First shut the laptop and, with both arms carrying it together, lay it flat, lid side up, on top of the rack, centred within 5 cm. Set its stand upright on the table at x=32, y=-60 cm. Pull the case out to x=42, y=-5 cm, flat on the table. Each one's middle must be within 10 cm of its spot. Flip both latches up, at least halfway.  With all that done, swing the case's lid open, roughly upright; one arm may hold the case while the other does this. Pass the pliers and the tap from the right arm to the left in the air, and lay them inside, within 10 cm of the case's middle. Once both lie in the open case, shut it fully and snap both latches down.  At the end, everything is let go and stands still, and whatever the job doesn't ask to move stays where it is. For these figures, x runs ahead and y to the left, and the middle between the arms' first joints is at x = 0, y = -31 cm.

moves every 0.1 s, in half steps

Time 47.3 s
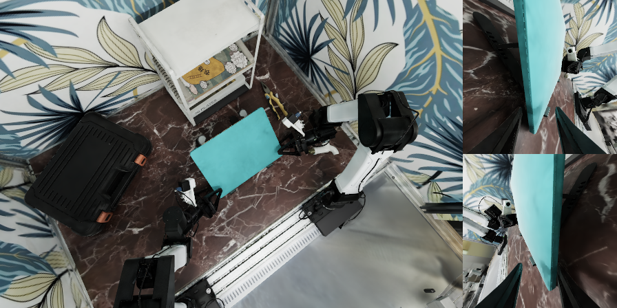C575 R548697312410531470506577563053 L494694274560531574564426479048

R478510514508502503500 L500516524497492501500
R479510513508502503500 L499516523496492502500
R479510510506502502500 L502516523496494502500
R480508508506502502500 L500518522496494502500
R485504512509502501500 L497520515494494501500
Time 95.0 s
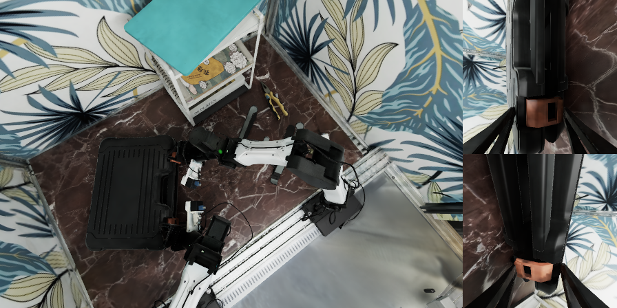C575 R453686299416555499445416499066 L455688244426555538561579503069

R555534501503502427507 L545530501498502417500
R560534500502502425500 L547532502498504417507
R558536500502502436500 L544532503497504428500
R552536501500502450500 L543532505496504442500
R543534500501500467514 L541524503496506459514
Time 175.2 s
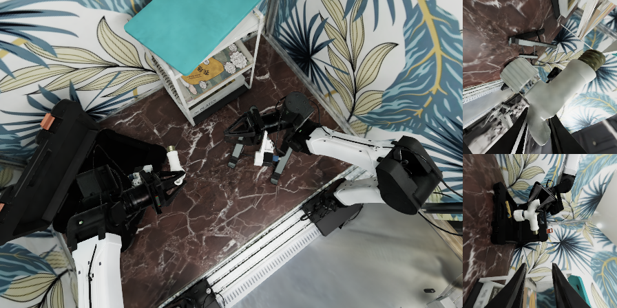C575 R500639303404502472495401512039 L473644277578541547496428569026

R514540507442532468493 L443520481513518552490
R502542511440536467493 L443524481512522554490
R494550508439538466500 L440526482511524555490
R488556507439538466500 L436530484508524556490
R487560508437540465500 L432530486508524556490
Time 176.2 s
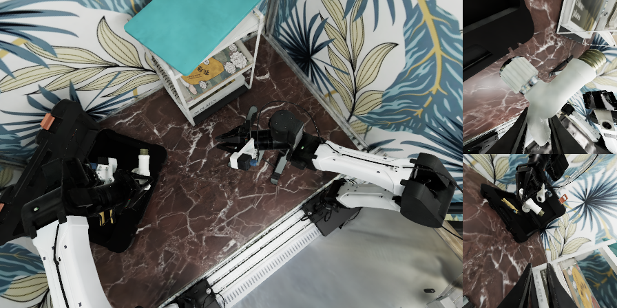C575 R493646302403523501484427567024 L447656274546581536555442560026

R467544507447546472500 L411536503505526557490
R467554507446546469495 L410538505507528558490
R468562505446546466495 L408540508508528556490
R471568504446546466500 L405540513510528557490
R472566503447546467500 L403546515509528559490
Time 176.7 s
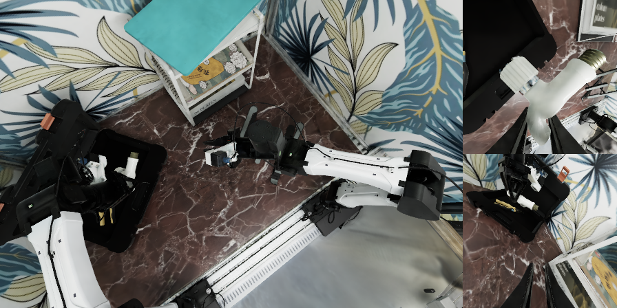C575 R484649300408537513492451587019 L432664273524592531579463550026

R473568501449546468500 L405554516509528559490
R472568498449544468500 L405558516507528558490
R475566498452542470500 L403560519507526555490
R478564497455542470500 L403560522507526555490
R488560497462536474500 L417550524508522546490
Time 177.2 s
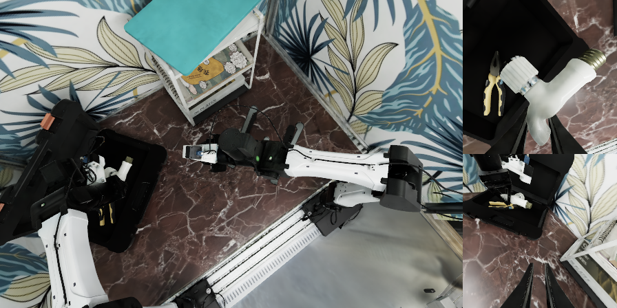C575 R475655298417553518506475597019 L418677273501596528592488537026

R491556496466532475500 L428556524506520538490
R492556494468530476500 L433560528507520533490
R488552492470528477500 L436566527506518531490
R494548491476524482500 L448552523506514523490
R500548493479522481500 L458544523508510520490
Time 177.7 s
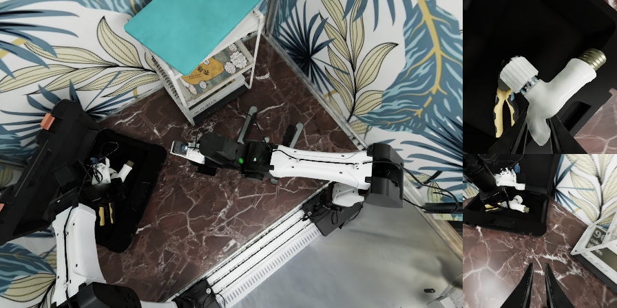C575 R471659297425563519517491598019 L410691274491596526596502528026

R501546496481520482500 L468534522510508514490
R498542496484518484500 L472534520509506511490
R498540496486516486500 L476534518509504508490
R503538495488514485500 L480528515509502508490
R502536497490512486500 L483522515509502508490
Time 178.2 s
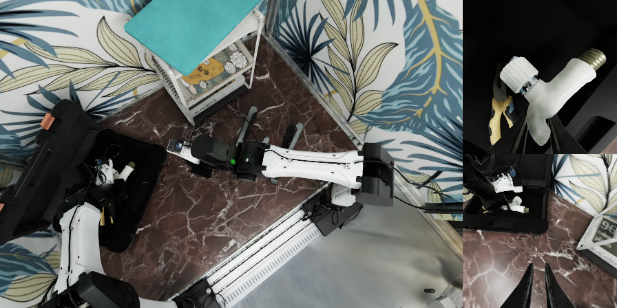C575 R469662296429567519524498597019 L408698274489595528597504526026

R502534497492510487500 L482518517507502507490
R502534497492510487500 L482516517507502507490
R503534495492510487500 L484518513507502507490
R503534495492510487500 L485516512507502507490
R505532496495508489500 L485512512506502506490
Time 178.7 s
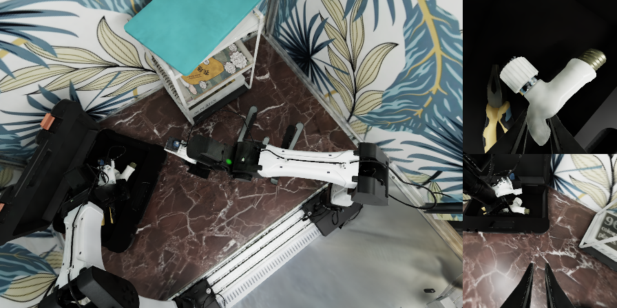C575 R468663296431570518527502596019 L407701275488595528597505525026

R507532497497506491500 L485506512506502506490
R508530498498506489500 L485502512506502506490
R507530500499504490500 L485498512506502506490
R507530500499504490500 L485498512507502504490
R506526499498504492500 L485498512507500504490
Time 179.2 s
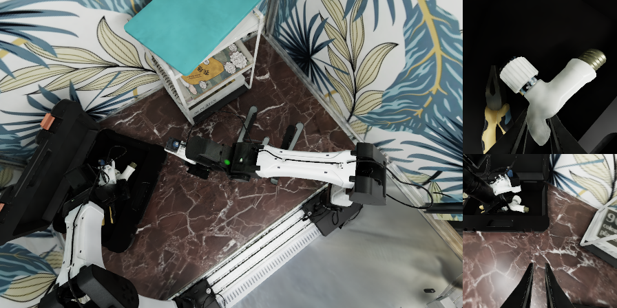C575 R469665296433572519529502596019 L407702275487595528597505525026

R506518499499502494500 L488498511507500504490
R503508499 L492498509505500503490
L498500506
hold
hold
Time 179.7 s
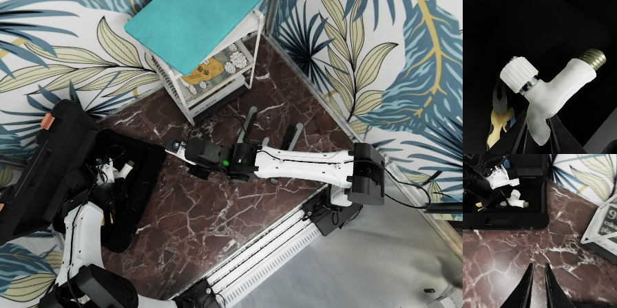C575 R469666296434573519530502595019 L405701277485594531597507525026

L504502498
L504502498
L504502498
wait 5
L500498500500500500525
L501500498500500500525
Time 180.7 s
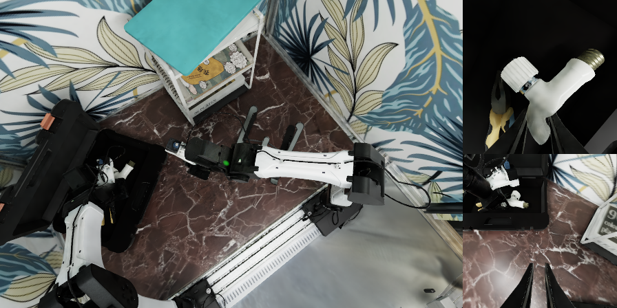C575 R469666296434573519530502595019 L405702276485594531597507525038

L500498500500500500522
hold
hold
hold
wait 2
L506454484
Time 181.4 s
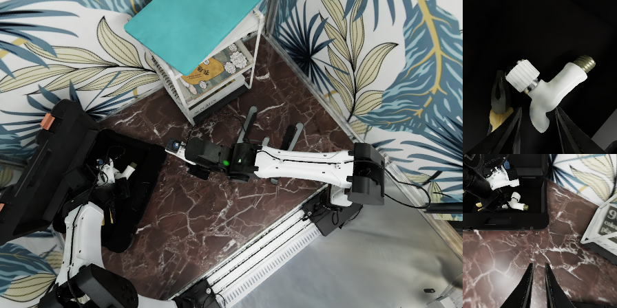C575 R469666296434573519530502595019 L405702276486594531597507525049

L513410470
L517366461500504507500
L513334458502508516500
L508328460499514526507
L508336460495518533507
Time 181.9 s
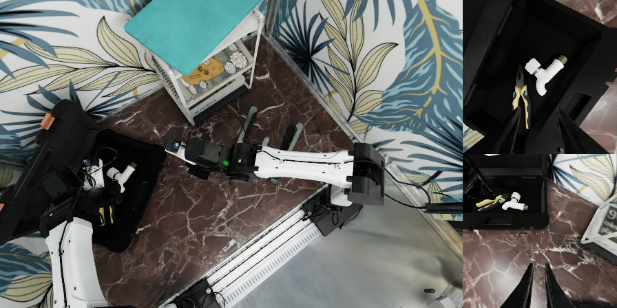C575 R469666296434573519530502595019 L408681272482593533597511523052

L508346455490522537507
L508350455487524542500
L504346462486526546506
L497344464487526549500
L484350470487526552500
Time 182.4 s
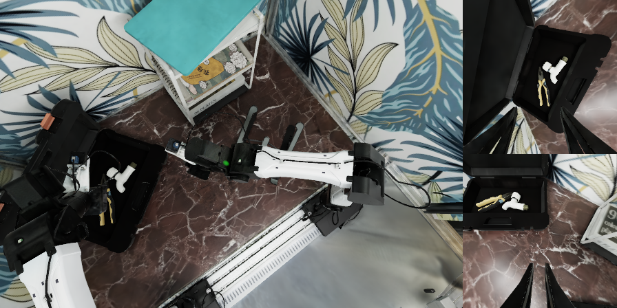C575 R469666296434573519530502595019 L408650267462586535592538507062

L476360472485526550500
L457376481483526551500
L443388491480526552500
L437426501479522542500
L441468506477516530500
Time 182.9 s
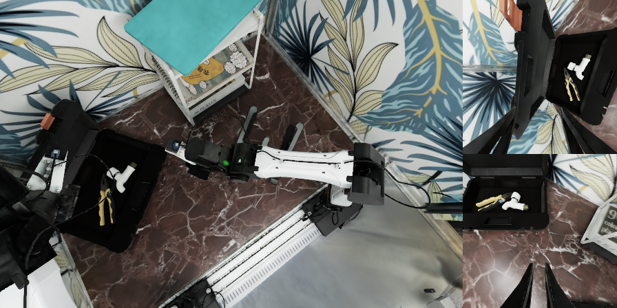C575 R469666296434573519530502595019 L399627267444573539577563490062

L447494503479510520500
L456496502483508515500
L466484501490506515500
L470480502494504513500
L473482501495504511500
